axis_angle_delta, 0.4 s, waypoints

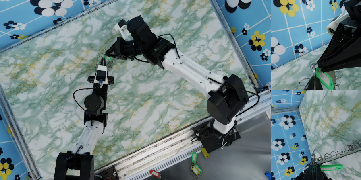R 486 -1 149, 32 82 -47, -23 -42 -88, 3. L 467 33 135, 86 -51 -5, -51 -84 -19, 2. Camera 281 -23 815, 4 -2 -100, -42 -91 0

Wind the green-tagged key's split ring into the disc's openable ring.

right position: 0.0 -0.3 1.0; rotation: -0.43 -0.89 0.13 24.6; gripper: 0.0
left position: 0.0 0.0 0.0; rotation: 0.06 0.20 -0.98 0.2; gripper: 0.0
